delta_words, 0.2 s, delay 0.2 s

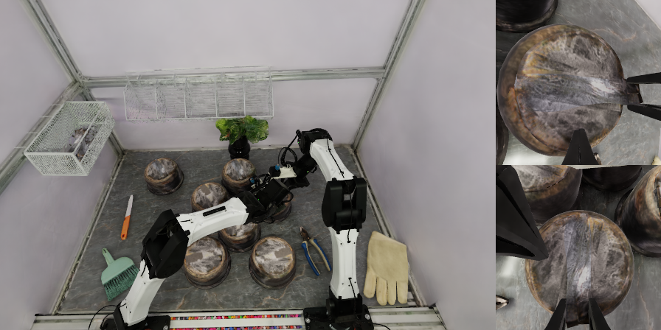R 117 772 555, -52 85 -12, -27 -3 96, 23. L 76 795 497, 28 77 58, 83 -49 25, 0. Camera 893, -2 76 65, 100 2 0

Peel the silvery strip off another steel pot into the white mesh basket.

R left 4 up 14 away 2 tipaway 2 tipleft 2 close 6 L left 10 down 25 near 8 tipnear 3 tipleft 4 open 1
